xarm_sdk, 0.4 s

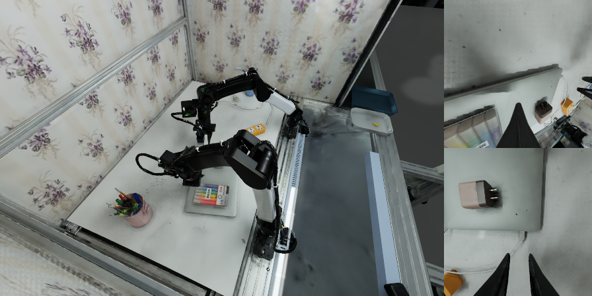R 383 22 60, -12 31 -94, 96 27 -3, 30. L 349 203 51, 12 -45 -89, 24 -85 47, 0. Camera 82 574 770, 23 -59 -77, -93 -36 0
right.set_servo_cartesian([383.0, 21.6, 60.0, -177.9, -19.6, 105.3])
right.set_gripper_position(269)
left.set_servo_cartesian([348.5, 202.6, 51.1, 152.3, 0.0, 15.5])
left.set_gripper_position(0)

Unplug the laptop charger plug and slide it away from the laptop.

right.set_servo_cartesian([382.7, 36.1, 14.5, -179.9, -19.7, 104.8])
right.set_gripper_position(267)
left.set_servo_cartesian([337.2, 207.1, 18.8, 155.8, 2.3, 15.3])
